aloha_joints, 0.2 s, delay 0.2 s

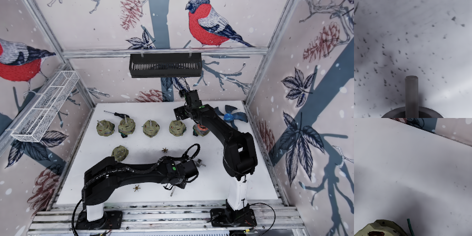R joints 23 110 94 -27 1 -2, 499 -96 197, 67 28 -69, 40 -92 2, 93. L joints -69 111 76 -43 -12 -43, 171 -59 47, 29 -10 -95, -43 -90 -3, 43. Camera -121 -56 880, 64 0 -77, -2 -100 -1
[-1.211, 1.939, 1.325, -0.750, -0.217, -0.757, 0.47, 0.403, 1.921, 1.648, -0.466, 0.013, -0.027, 1.00]

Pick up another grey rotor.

[-1.108, 1.661, 1.057, -0.577, -0.285, -0.557, 0.00, 0.421, 1.913, 1.637, -0.486, 0.012, -0.045, 0.51]
